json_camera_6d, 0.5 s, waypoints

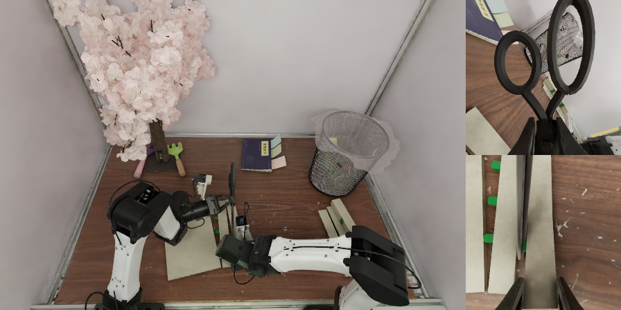R 32 313 846, -11 21 97, 98 -13 14, 32. L -10 155 922, 92 -25 29, 24 -23 -94, 22. Camera 888, 2 -66 -75
{"right": {"position": [0.032, 0.313, 0.846], "rotation": [-0.161, -0.969, 0.188, 0.980, -0.135, 0.143], "gripper": 0.032}, "left": {"position": [-0.010, 0.155, 0.922], "rotation": [-0.307, -0.939, 0.153, 0.238, -0.232, -0.943], "gripper": 0.022}}

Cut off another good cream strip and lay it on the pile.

{"right": {"position": [0.033, 0.312, 0.846], "rotation": [-0.163, -0.969, 0.188, 0.980, -0.136, 0.146], "gripper": 0.000}, "left": {"position": [-0.016, 0.155, 0.921], "rotation": [-0.311, -0.925, 0.220, 0.211, -0.293, -0.932], "gripper": 0.000}}
